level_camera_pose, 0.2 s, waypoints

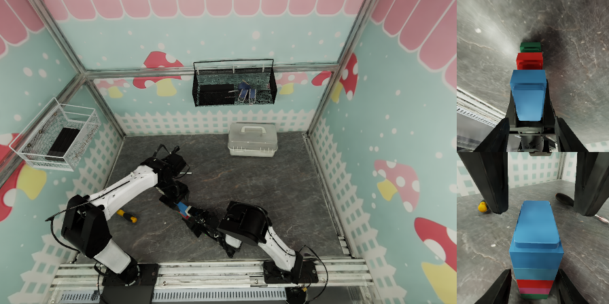R -189 857 317, -82 22 52, 54 0 84, 47. L -205 776 336, 21 97 -13, 56 -1 83, 47. Camera 898, -1 79 62, 100 1 0
R453714329418522552554500584047 L449694334521597487556499583047

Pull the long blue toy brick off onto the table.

R453711329419521555556500583048 L448692333521597488556498583047
